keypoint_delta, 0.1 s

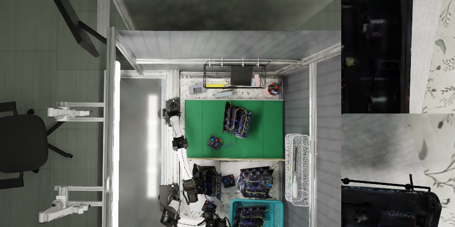R 219 1877 -613, 10 99 -3, -34 1 -94, 27. L 117 1807 -398, 21 97 -12, -97 19 -12, 3. Camera 1993, -2 100 3, 100 2 0

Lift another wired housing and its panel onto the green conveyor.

R500498500491500474509500525 L502496499512497494503498494
